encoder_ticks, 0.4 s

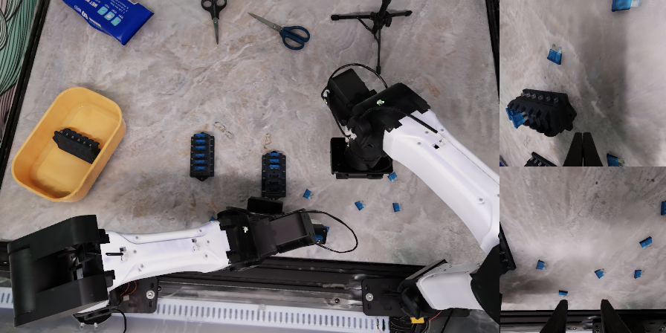R joints 30 90 69 -71 1 31, 228 -176 107, -2 -4 -100, -2 -100 4, 30. L joints -74 99 55 -26 -24 29, 163 -23 36, 48 -19 -85, -85 12 -51, 0. Camera -2 -5 845, 31 3 -95, 1 -100 -3
2384,3071,2832,1237,2059,2399,30,1203,3177,2671,1756,1775,2381,0

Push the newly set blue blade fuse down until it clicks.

2384,3071,2832,1237,2061,2399,29,1219,3186,2656,1818,1743,2382,0
